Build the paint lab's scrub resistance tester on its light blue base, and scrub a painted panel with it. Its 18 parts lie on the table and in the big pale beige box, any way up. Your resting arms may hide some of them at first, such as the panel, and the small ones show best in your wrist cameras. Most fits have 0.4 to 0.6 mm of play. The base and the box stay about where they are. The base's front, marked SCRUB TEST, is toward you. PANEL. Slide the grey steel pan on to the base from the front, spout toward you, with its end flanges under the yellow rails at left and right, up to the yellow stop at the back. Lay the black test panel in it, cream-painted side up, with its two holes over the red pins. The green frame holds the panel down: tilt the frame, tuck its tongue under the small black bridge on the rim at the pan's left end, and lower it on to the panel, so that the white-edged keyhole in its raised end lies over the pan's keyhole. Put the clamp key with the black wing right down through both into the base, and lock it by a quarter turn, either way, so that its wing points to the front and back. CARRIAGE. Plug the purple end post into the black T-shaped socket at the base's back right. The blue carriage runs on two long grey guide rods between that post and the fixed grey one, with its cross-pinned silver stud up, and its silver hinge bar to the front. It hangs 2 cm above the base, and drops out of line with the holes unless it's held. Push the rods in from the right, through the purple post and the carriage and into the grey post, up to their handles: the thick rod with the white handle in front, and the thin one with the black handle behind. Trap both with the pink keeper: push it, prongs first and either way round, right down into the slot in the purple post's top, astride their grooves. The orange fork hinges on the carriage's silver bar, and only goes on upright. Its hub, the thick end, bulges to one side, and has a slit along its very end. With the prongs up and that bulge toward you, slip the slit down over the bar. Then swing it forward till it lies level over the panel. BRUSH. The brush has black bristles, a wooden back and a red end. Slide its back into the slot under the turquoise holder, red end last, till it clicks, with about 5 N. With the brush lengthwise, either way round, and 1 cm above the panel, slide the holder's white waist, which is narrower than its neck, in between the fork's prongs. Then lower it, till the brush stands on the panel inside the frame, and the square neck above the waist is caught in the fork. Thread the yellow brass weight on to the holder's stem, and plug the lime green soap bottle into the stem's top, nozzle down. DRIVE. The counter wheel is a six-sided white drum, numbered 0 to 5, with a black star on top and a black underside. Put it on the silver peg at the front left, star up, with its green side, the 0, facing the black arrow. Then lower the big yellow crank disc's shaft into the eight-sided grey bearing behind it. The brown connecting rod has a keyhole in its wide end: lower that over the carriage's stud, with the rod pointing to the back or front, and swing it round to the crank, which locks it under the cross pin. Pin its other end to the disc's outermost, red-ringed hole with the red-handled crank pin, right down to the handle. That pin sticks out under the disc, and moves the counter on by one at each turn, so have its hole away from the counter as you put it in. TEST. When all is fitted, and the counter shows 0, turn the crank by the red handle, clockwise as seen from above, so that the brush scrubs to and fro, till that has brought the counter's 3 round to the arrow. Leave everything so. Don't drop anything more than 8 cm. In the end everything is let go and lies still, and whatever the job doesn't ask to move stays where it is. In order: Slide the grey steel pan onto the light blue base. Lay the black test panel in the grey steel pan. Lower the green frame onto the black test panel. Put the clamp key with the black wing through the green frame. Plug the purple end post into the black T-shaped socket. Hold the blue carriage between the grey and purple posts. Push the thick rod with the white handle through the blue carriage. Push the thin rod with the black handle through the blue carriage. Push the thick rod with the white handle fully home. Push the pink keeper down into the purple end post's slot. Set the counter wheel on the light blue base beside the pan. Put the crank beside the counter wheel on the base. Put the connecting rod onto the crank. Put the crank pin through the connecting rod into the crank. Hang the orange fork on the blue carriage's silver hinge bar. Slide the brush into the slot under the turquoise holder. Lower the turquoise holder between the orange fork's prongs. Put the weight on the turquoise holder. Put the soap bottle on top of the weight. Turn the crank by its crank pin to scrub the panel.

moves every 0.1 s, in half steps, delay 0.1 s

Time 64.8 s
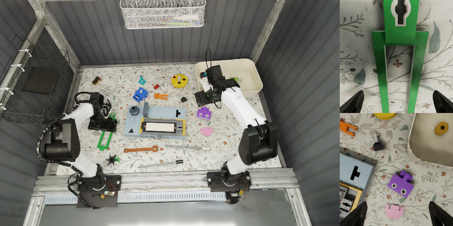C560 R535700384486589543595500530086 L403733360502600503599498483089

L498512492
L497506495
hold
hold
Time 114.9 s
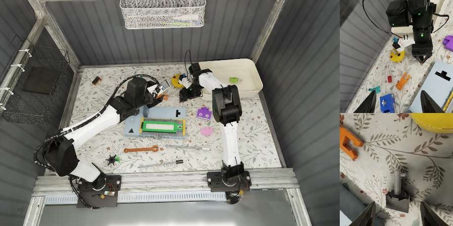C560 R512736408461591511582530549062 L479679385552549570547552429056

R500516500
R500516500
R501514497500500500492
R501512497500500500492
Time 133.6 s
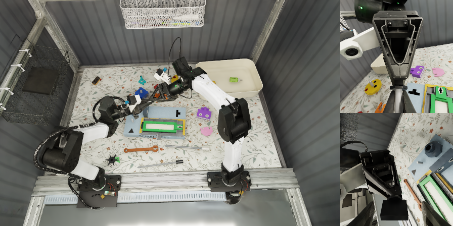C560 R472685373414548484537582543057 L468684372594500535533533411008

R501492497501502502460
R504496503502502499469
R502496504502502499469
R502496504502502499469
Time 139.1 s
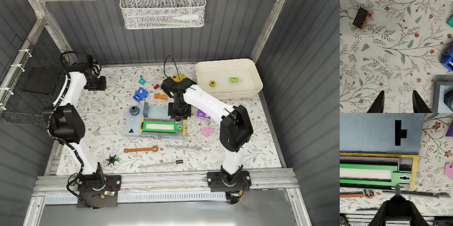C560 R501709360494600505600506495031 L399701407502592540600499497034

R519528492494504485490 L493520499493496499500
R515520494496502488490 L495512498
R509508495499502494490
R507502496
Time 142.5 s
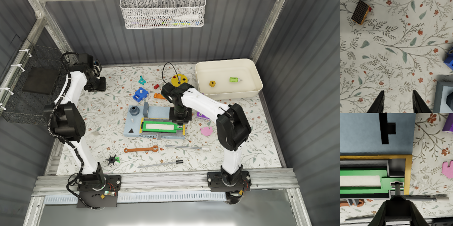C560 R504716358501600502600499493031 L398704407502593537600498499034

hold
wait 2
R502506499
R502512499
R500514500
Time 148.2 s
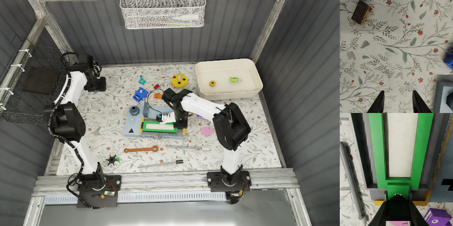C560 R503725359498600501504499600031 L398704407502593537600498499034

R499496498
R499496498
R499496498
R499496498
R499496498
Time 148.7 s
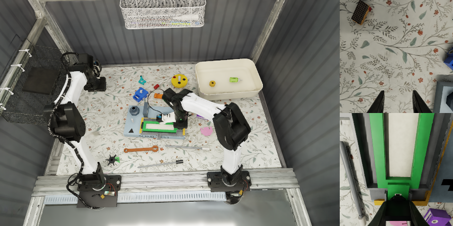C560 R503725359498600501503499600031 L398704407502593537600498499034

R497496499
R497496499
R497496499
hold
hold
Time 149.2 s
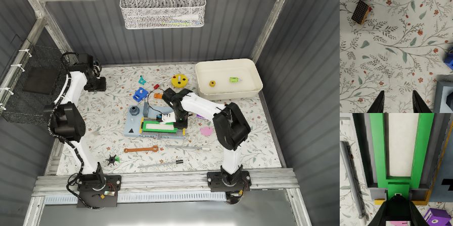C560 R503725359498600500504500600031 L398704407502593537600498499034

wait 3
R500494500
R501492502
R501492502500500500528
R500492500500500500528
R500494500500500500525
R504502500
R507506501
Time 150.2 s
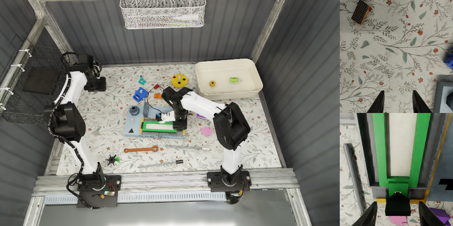C560 R502723359496600499504501600058 L398704407502593537600498499034

R505506502
R505506502
R505506502
R505506502
R504506500
R503502501
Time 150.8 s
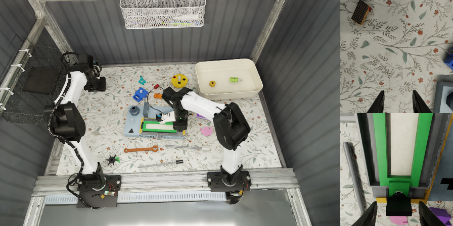C560 R503724359498600499504501600058 L398704407502593537600498499034

hold
hold
hold
hold
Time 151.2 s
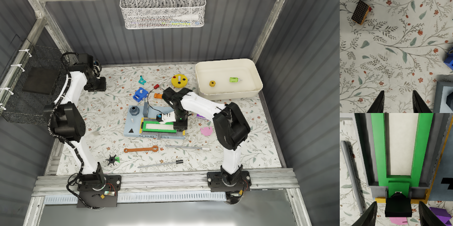C560 R503724359498600500504500600058 L398704407502593537600498499034

hold
R501488502 L524494494499504498500
R501476502 L550486487499506494500
R503454501 L572480478496508488500
R503430501500500500500 L590474468494510485500
R503416501500498500500 L591468463493510483500
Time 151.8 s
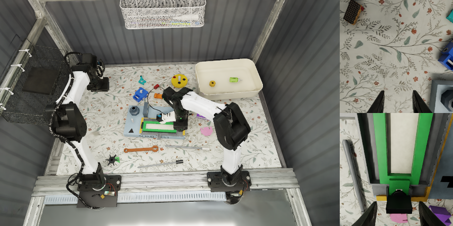C560 R503722359498600499504501600058 L403704406504593535600497496034

R524428519500502500500 L590460461494508480507
R545448537499506498500 L590458461494506480507
R559464550496508497500 L588456462494506480500
R557480560500508500500 L588456462494506480500
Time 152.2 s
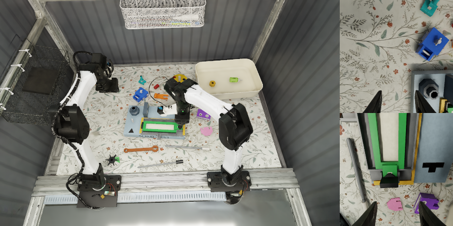C560 R508711365496600502509498600058 L419701401514594531599489490041

R550498564502506499500 L588458460493506479500
R548516565502506499500 L588458460493506479500
R549534567499506498505 L588456460493506479505
R547542568500508500505 L590454461494508480505
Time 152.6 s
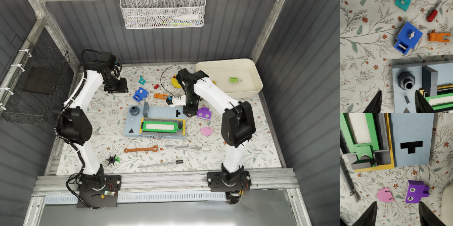C560 R516710373496600504516497599059 L431698398522594528597482486042

R549548567500508500500 L591454463494508480500
R538546554500506500500 L592456464495510482500
R529542541497504499500 L587460467495510482500
R520540528 L577468470494510485500
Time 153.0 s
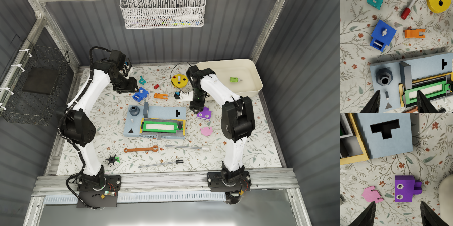C560 R525716382497600504524497597062 L445692394530592526595474480045

R516536521495500498500 L563478473493508488500
R510532515 L551486477493506490500
R507530510495498498500 L544496481492504493500
R508526507495500498500 L537500485490504494500
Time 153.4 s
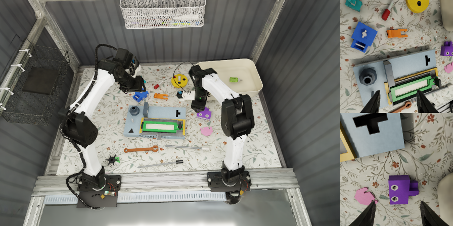C560 R528719385497600504526497597062 L455687391537590525592469475045

R507526505493498499500 L534502487491504496500
R506526503493498499500 L527502488493504495500
R505526502492498498500 L523502488494504497500
R503522501493498499500 L523502488494504497500
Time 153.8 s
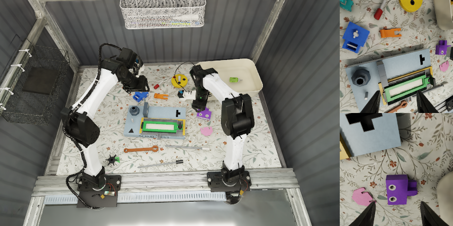C560 R529720385497600504527497596062 L458687391538589524591468474045

R500522500493498499500 L524500490494504497500
R500520500495498498500 L527502490494504497500
R500520500495498498500 L520504491494504497500
R500516500 L514508492494502497500
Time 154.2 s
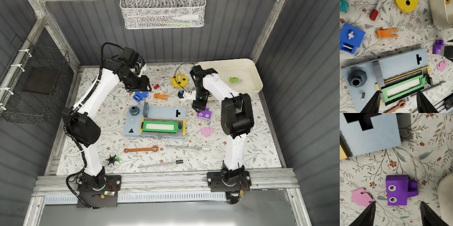C560 R529721385498600502527498596062 L461686390540589523590467472045

R500508500 L510508493493502499500
L508508494493500499500
L508508494493500499500
L507508492495500498500
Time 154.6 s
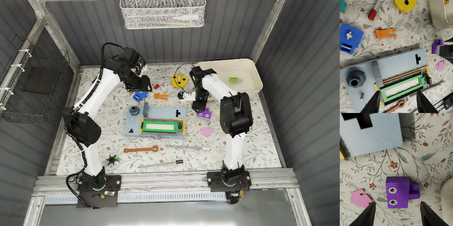C560 R529723385498600501526500597062 L462686390540589523590467472045

L505506493
L504504495
L503504496
L501504497
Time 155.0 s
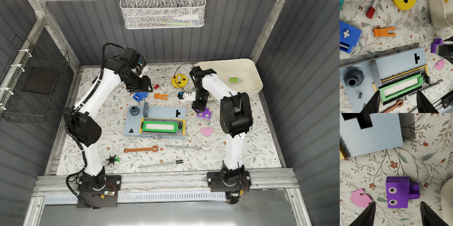C560 R529723385498600501526500597062 L462686390541589522590466473045

L501504497
hold
hold
hold
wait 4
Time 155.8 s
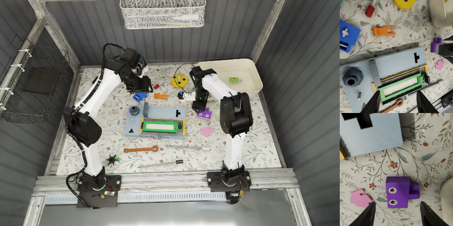C560 R529723385498600501526500597062 L463686389541589521590465473045

hold
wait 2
R500524500
R501546502
R502558499498498501500
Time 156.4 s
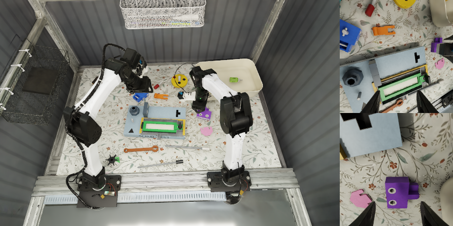C560 R529723386498600501526499597062 L462687389541589521590465473045

R503562496
R499554498
R497544499
R497538499
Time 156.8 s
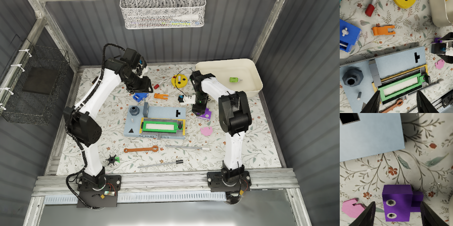C560 R529731385498600501526500597062 L462687389541589521590465473045

R498534496
R499534494
R498530492
R498530492
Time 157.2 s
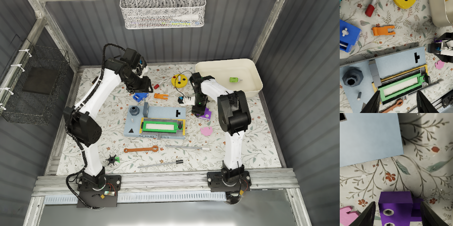C560 R529734386498600502525499597062 L463687389541589521590465473045

R500532491
R500528491
R499522489
R500516491
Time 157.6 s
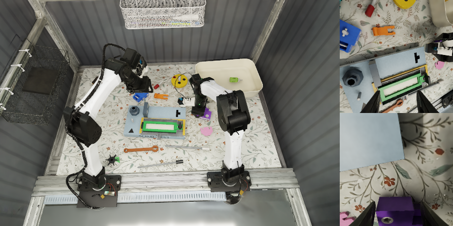C560 R529736386498600502525499597062 L463687389541589521590465473045

R501514488
R501514488
R501514488
R500510491
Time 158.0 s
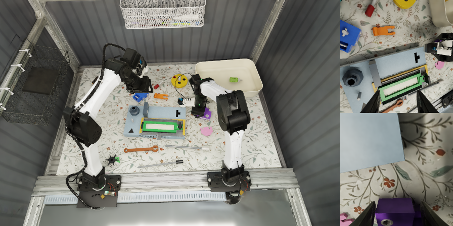C560 R529737386498600502525499597062 L463687389541589521590465473045

R499508494
R500504496498500501460
R499502498500500500460
R499500498500500500460
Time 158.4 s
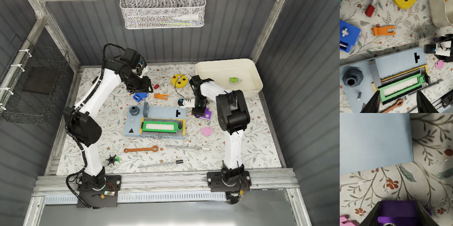C560 R529738385498600500525500597046 L463687389541589521590465473045

R499500498500500500460
R500500500500500500460
hold
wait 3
R500488500 L500498500500502500514
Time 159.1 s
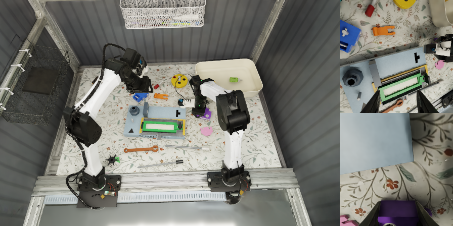C560 R529738385498600500525500597046 L463687389541589521590465473045

R500476500 L502500499500502500514
R480442509505522513490 L502500499500502500508
R459408517511542526490
R433388531516568543490
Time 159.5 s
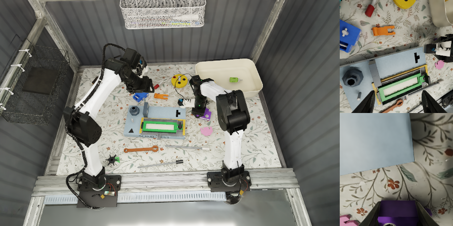C560 R528738385496600500528502596046 L463687389541589521590465473059

R414372548522584554490
R401372557520594567490
R391376563517596575490
R388378562511588580490
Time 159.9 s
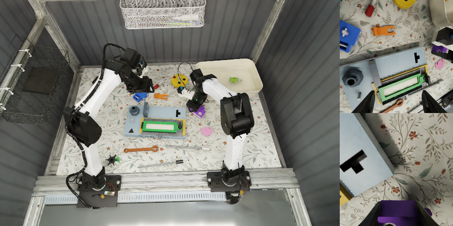C560 R519726389476597510561507579047 L463687389541589521590465473059

R390376561508580582490
R391378556502572585490
R392382553497566588490
R392382548489558590490
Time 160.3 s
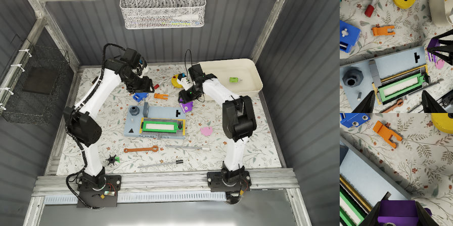C560 R505716395452584524581532550047 L463687389541589521590466472059

R390378549486552593490
R392376548480544594490
R390378545477536596490
R396398542472526588490
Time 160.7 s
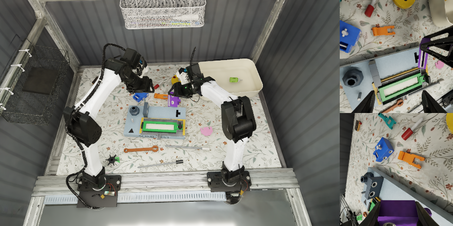C560 R492707400431565531572566522047 L463687389541589521590466472059

R400424538468518580490
R415452532469508564490
R429460529475504552490
R447456524488502538490
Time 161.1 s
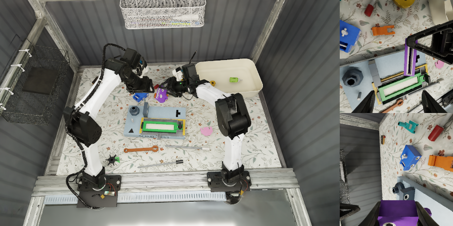C560 R479705404416547529549587498046 L463687389541589520590465472059

R458446523500500530490
R468438521510500522490
R475436520514500518490
R479438520515500515490
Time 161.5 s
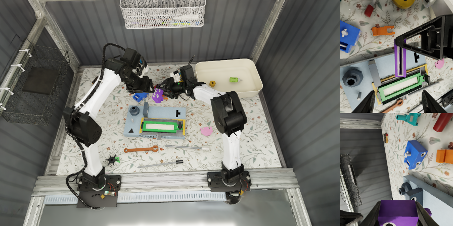C560 R475706404413542526540591488046 L463686389541589521590465472059

R481442519516498512490
R483444518516498512490
R483444518517498511490
R485450515516500509490
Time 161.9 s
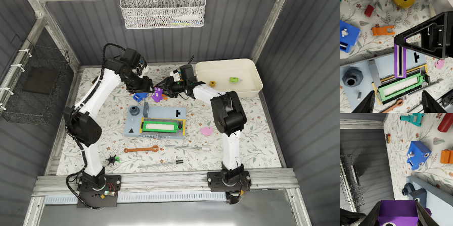C560 R474704405412540526538592489046 L463686389541589521590465472059

R489466508510500506490
R495480503506500503490
R499488503
R503492501
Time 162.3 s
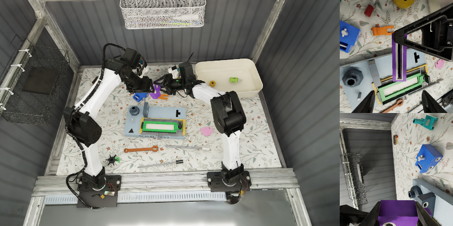C560 R472700407411535528535593494046 L463687389541589521590465472059

R503494501
R503494501
R503494501
R503496501
R503494501
R503496501
R503496501
R503496501
R502496499
R502496499
R502496499
R502496499
R502496499
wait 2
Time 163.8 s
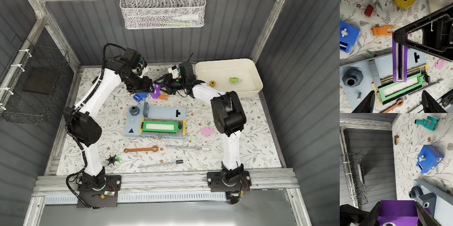C560 R472699407410535528535594495046 L463687389541589520590465472059

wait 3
L512518505
L520532512
L524542515
L519550515
